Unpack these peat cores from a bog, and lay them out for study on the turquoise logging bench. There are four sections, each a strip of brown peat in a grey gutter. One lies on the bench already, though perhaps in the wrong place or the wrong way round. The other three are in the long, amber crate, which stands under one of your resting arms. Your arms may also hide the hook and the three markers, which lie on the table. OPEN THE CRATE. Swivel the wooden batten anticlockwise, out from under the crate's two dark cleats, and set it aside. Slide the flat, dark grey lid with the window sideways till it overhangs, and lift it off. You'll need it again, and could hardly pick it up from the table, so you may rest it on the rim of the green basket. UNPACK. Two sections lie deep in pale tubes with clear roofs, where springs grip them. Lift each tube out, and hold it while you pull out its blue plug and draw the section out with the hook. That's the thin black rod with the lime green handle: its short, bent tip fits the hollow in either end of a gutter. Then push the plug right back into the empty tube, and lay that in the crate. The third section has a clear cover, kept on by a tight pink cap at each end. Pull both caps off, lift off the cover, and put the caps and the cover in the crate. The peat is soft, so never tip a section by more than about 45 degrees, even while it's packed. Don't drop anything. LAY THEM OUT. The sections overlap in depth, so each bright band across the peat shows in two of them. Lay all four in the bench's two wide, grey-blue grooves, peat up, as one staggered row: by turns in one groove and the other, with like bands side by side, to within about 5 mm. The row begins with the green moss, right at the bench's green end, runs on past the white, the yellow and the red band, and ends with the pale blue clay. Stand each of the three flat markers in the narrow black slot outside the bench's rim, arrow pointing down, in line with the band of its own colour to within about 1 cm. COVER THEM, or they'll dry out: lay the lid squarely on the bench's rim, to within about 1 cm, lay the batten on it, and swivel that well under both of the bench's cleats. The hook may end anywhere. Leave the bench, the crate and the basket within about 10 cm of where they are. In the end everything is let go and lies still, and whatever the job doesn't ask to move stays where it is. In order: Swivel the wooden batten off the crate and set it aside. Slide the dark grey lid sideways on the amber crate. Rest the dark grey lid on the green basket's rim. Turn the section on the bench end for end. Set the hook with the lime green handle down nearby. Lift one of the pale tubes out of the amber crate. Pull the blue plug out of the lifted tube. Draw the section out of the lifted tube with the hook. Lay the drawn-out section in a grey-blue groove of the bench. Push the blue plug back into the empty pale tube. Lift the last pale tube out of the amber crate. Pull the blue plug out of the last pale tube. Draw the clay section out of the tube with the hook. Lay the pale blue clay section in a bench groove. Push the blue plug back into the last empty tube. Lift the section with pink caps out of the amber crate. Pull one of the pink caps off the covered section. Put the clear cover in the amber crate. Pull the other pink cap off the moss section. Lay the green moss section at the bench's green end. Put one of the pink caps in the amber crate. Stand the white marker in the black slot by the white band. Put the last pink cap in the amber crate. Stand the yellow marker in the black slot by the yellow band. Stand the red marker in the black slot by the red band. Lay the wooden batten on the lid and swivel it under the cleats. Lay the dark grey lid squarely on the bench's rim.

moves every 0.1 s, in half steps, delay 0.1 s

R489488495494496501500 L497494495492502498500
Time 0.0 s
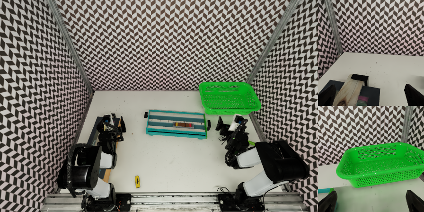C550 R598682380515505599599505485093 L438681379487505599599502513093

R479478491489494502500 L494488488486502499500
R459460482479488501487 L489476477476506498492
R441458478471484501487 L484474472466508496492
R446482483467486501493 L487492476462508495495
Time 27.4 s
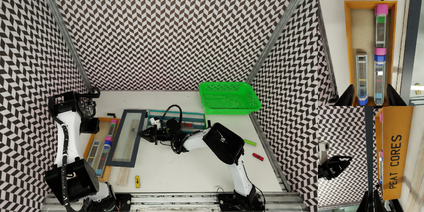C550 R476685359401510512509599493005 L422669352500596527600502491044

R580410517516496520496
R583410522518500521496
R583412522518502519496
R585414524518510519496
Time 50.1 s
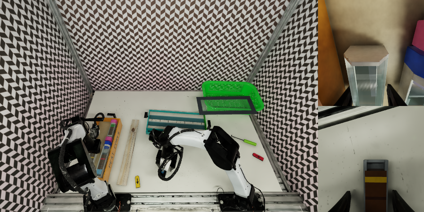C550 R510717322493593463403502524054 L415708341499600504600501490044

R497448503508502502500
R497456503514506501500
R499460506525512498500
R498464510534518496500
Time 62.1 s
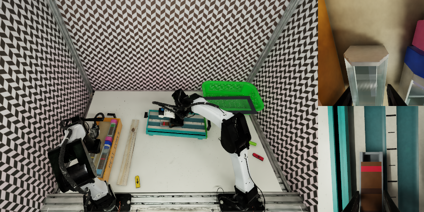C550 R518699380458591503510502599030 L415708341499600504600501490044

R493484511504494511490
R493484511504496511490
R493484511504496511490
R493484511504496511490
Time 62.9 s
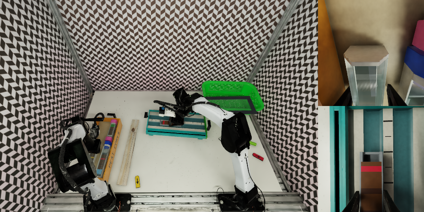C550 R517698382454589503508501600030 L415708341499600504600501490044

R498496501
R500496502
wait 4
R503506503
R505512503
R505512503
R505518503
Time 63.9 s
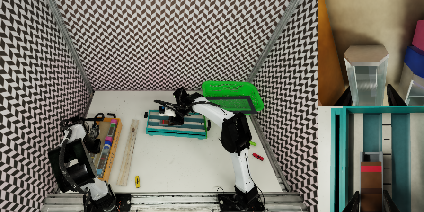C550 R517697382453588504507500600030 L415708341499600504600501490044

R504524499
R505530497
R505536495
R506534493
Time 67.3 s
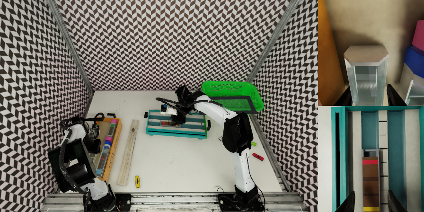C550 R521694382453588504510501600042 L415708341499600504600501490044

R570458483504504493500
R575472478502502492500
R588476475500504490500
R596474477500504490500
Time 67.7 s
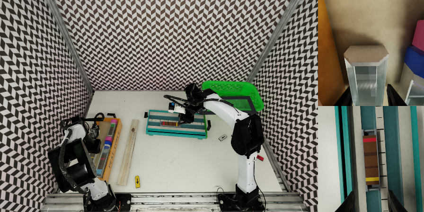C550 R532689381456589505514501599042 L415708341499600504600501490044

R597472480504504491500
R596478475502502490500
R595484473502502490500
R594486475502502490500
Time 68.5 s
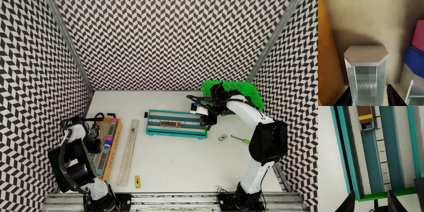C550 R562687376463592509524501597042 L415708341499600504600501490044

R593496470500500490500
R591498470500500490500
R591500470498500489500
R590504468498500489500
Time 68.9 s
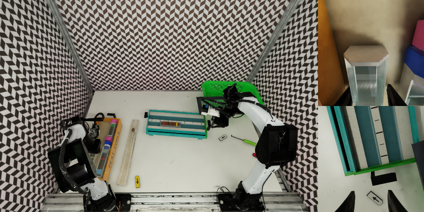C550 R577687374466594510529500596042 L415708341499600504600501490044

R590506468496500489500
R588506465496500489500
R588506467496500489500
R588508467496500489500
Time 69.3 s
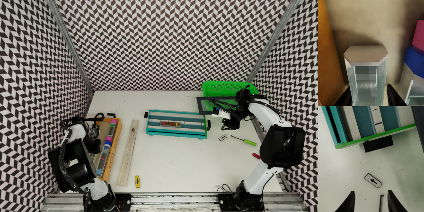C550 R592690372470595511533500594042 L415708341499600504600501490044

R588510467496498489500
R586514467496498489500
R584518466494498490500
R582524466494498490500
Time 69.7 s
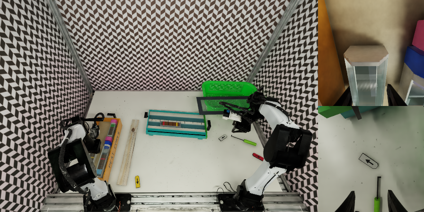C550 R606692369475596512537499593042 L415708341499600504600501490044

R581528470494500490500
R581538470492500492500
R582544474492500492500
R577548477492498492500
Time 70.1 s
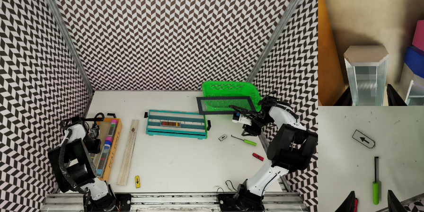C550 R620695365479597512541498591042 L415708341499600504600501490044

R569548479492498492500
R556544482494498492500
R545538484495498495500
R536532486495496495500
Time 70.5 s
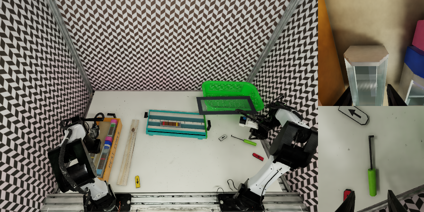C550 R631701363482598510544498590042 L415708341499600504600501490044

R523522489495496497500
R513524489494496499500
R507526489494496499500
R507528489494496499500
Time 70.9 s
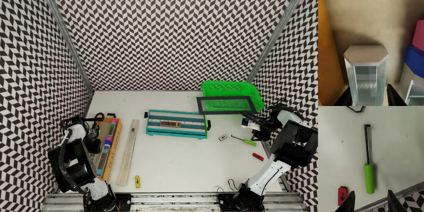C550 R635704363484598511544498590042 L415708341499600504600501490044

R507530487494498499500
R507530487494498499500
R507528487494498501500
R507526489494498501500
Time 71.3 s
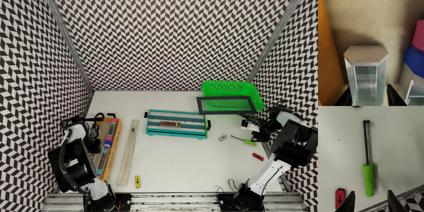C550 R635707363484598511544498590042 L415708341499600504600501490044

R505520489494498501500
R503516488494498499500
R501512488494496501500
R499510487494496501500
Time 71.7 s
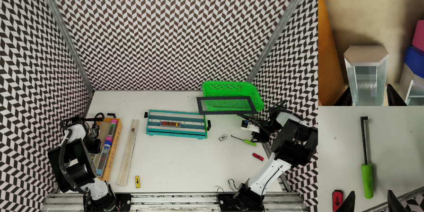C550 R636708363484598511544497590042 L415708341499600504600501490044

R499510487494496501500
R499510487494498501500
R499508487494498501500
R498506489
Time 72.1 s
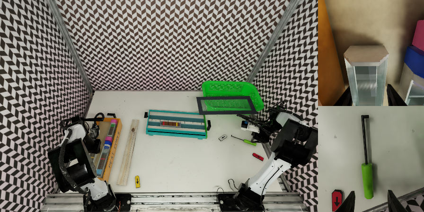C550 R636709362485598510544498590042 L415708341499600504600501490044

R498504491
R497502493
R497502493
R497500495
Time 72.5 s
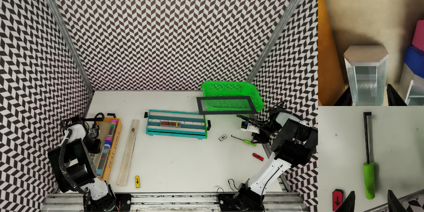C550 R637709362485598508543499590042 L415708341499600504600501490044

hold
hold
hold
hold
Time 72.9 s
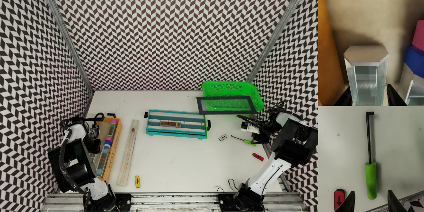C550 R636710361484598507543500590042 L415708341499600504600501490044

hold
R495510503500496500500
R493522504500492500500
R492532506502492500500
R498532510502494499500
R501526515505496497500
R504520517507496496500
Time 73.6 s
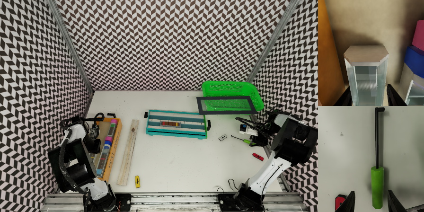C550 R635714359482598504541504591042 L415708341499600504600501490044

R504518517507496496500
R502520517507496496500
R502520517507496497500
R502518517505496497500
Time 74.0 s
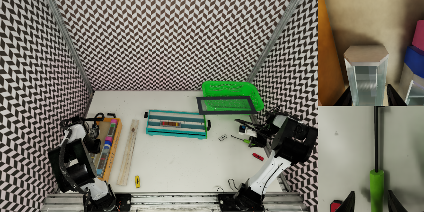C550 R635717359483598505541503591042 L415708341499600504600501490044

R502510517505498497500
R502504517505498497500
R503500515507498497500
R501500515505498497500
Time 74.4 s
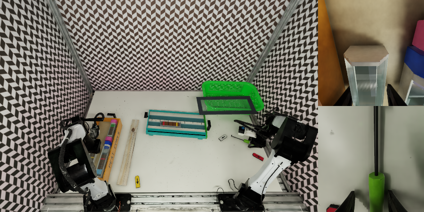C550 R635719360482598505541503591042 L415708341499600504600501490044

R501500515505498497500
R499500512
R500500510
R501500506
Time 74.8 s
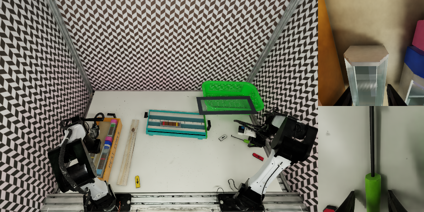C550 R636719361483598506540501592042 L415708341499600504600501490044

hold
hold
hold
R500500500500500500466
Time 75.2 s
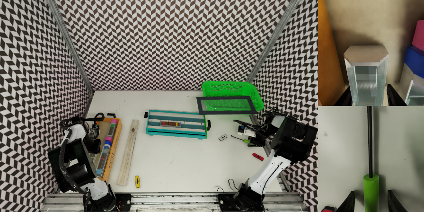C550 R636719361484598507540500592042 L415708341499600504600501490044

R500498500500500500466
R500498500500500500483
R500498500500500500492
R500498500500500500492
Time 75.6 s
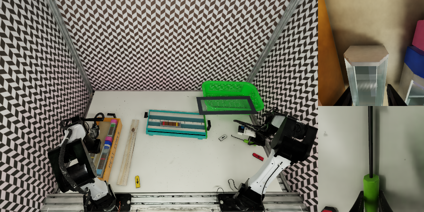C550 R636719361484598507540500592017 L415708341499600504600501490044

R500498500500500500492
R500490500
R500482500
R493476488
R487470478
R471460458
R457450439
R462456450
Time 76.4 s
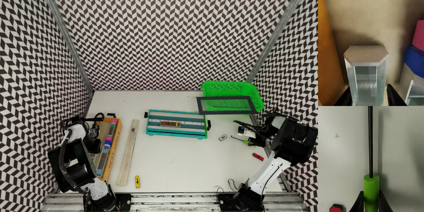C550 R633717358484598506540501592017 L415708341499600504600501490044

R456462453
R445470452
R432472441
R426468446
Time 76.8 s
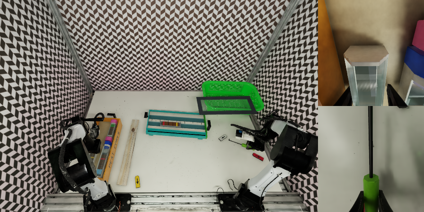C550 R625712350483598506538501593017 L415708341499600504600501490044

R425472452
R423478451500506500490
R421484453500508502490
R420486457500510502490
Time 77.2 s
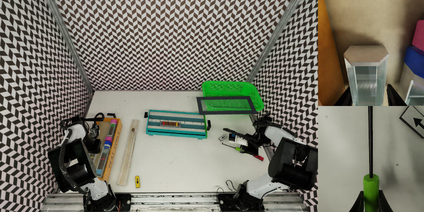C550 R613709343484598507536499593017 L415708341499600504600501490044

R419488459498510501490
R418492462498512501490
R418496464498512501490
R419498467498514501490
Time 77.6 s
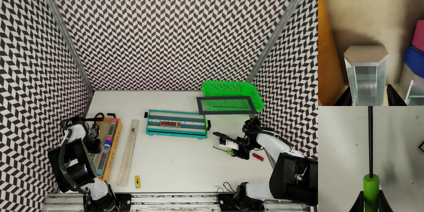C550 R599707338483598507534499594017 L415708341499600504600501490044

R420502475498516501490
R420504481500516500490
R421506488502518500490
R420510500504518501490
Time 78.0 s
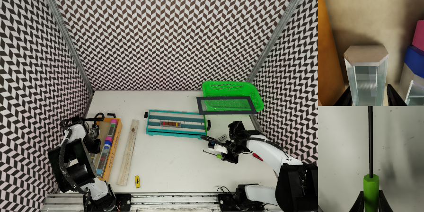C550 R584708333483598504532502595017 L415708341499600504600501490044

R424514511506520501490
R428516518506518501490
R448514519506518501490
R460516523507518504490
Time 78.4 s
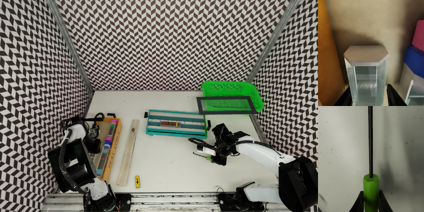C550 R571711332484599503533502594017 L415708341499600504600501490044

R468516530509516504490
R468518530507512504490
R473516527507508504490
R476510525507508504490
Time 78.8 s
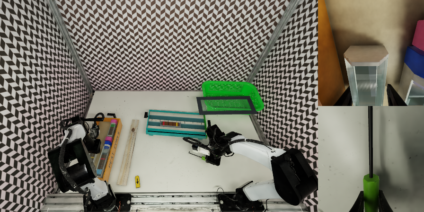C550 R566714333484599503537503593017 L415708341499600504600501490044

R478506526509506504490
R482506523509506504490
R489508522509506504490
R493510519509506504490
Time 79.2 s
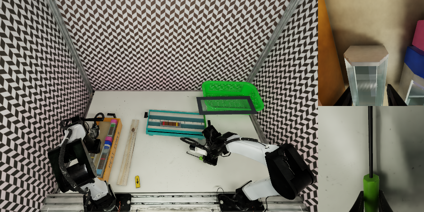C550 R564717335484599504538502593017 L415708341499600504600501490044

R495512513508504502490
R498510510506504501490
R498504510506504501490
R498500510506504501490
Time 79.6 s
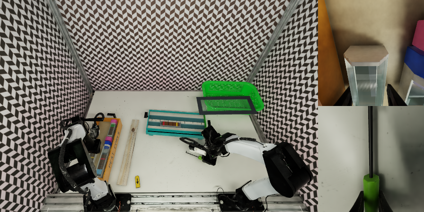C550 R563718335484599505538501592017 L415708341499600504600501490044

R498500508504504501490
R499500506
R499500506503504503490
R499500506
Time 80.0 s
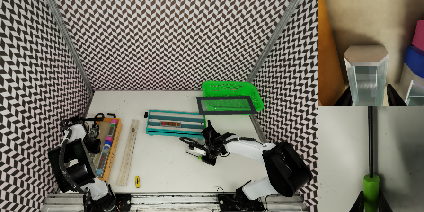C550 R563718336484599506539501592017 L415708341499600504600501490044

R499500504
R499498504
hold
hold
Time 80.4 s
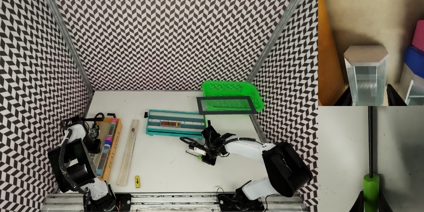C550 R563719336484598507539500592017 L415708341499600504600501490044

R502498500500500500526 L500500500500500500480
R502498500500500500526 L500500500500500500480
R500498500500500500519 L500500500500500500489
L500500500500500500489
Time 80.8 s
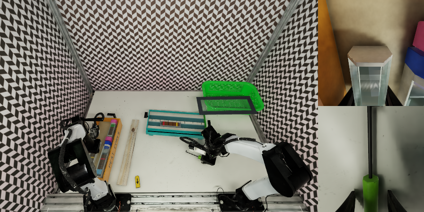C550 R563719336483598507540500592041 L414708341499600505600502490036

L500500500500500500489
hold
R500492500 L500488500
R502488500 L500478500
R500480500 L500460500
R500474498 L500442502
R500462500 L499428504
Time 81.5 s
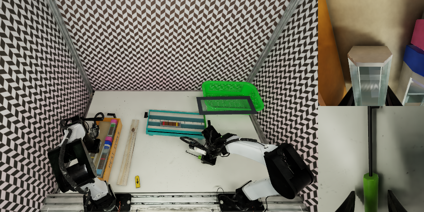C550 R563717336483598508540500592042 L414707341499600504600501490037

R500450502 L500422500
R490448498503500505500 L511434505500492500490
R481452492504500511500 L522448509498486500490
R466446480505502522507 L543454518499474498490
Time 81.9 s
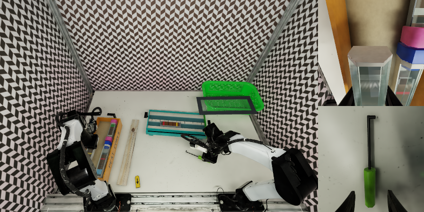C550 R563711337482598510540498592042 L414698343499600505600502492037

R449438472509502531507 L559452528499464498490
R453450473506502528500 L548460524500466500490
R446458467505504530505 L551462520500462500490
R441466462503504530505 L558468514498456500490
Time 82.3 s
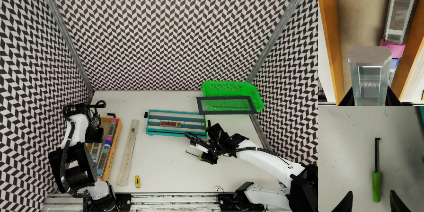C550 R557701334469593518541496591049 L422692348499600506600501502037

R441468462503504530500 L557468511498458500490
R431460470510506535500 L565468513500456500490
R424458474512508538500 L566470509500452500490
R429464477510508535500 L560474506498456501490
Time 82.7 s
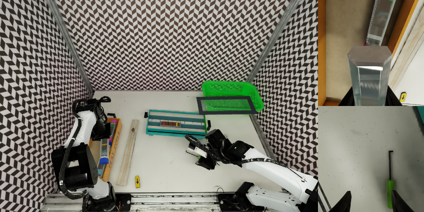C550 R549696327457587521541498591053 L433689351500600505598499519037

R426462485514510536505 L563476502500454502490
R421460488518514539505 L564478499500450502490
R426464491517512535500 L558482497499454504490
R420460498518514539500 L563482494499454504490
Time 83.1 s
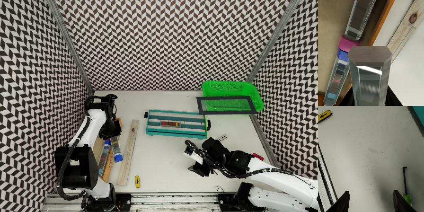C550 R538693321443578525541500591057 L445687351500600504593499536037

R413456504521516542500 L563484492499450504490
R417460503520514539500 L557486493499454504490
R411460510521516542500 L560492487500452502490
R404458517522518546500 L561496484499450504490
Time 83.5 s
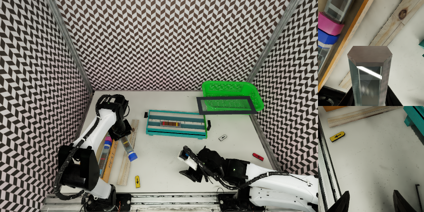C550 R528690317433567531542499591058 L457686350499600504586499552037

R412460518521514542500 L555498484499456504490
R420460526518514537500 L554504478499454504490
R431458533515512534500 L549508475499454504490
R438466529512510527500 L548510472499456504490
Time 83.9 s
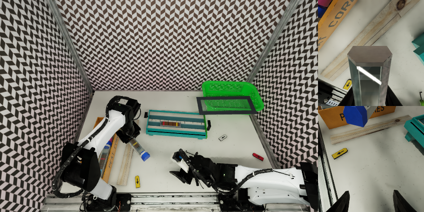C550 R517691318427557538546499589058 L468686347499600503575499566037

R452466522511506523500 L530510478499466504490
R466464515510504521500 L517514479499468506490
R473460512508504518500 L513516480501472506490
R477466509507504514500 L513516478501476506490
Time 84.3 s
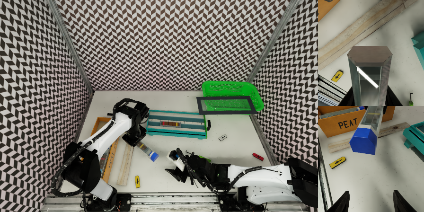C550 R513690320425552541548499588058 L474688344499600502564499577037

R482472508506502512500 L513512480501480504490
R482474506504502511500 L508508485501482502490
R484476507504502509500 L505506487503484503490
R486482505503502507500 L506506485501486504490
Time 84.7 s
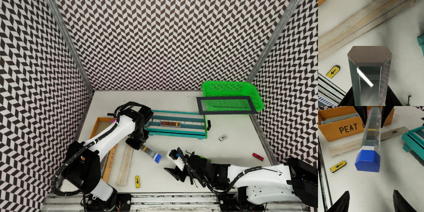C550 R511689321424549543548499588058 L477690341498600501558500582037

R491486504 L508504485503486503490
R498494501 L505502487503488503490
L500500490503490503490
L495496495503494503490
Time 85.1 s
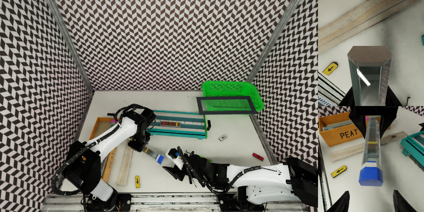C550 R510686321423546544549499587058 L479692340498600500553501585037

L495494497503496503490
L493494496
L493494496
L493494496
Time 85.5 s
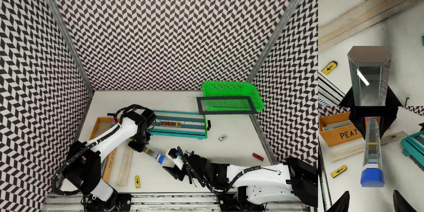C550 R510686321423546544549499587058 L480692340498600501552500586037

L495494497
L497498497
L497500495
L497500495
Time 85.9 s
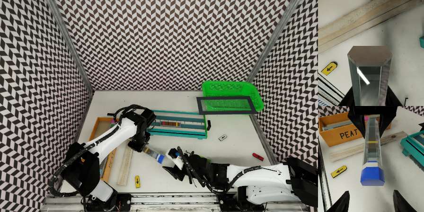C550 R510686321423546544549499587058 L479691340497600503551499586037

L497500495
hold
hold
hold
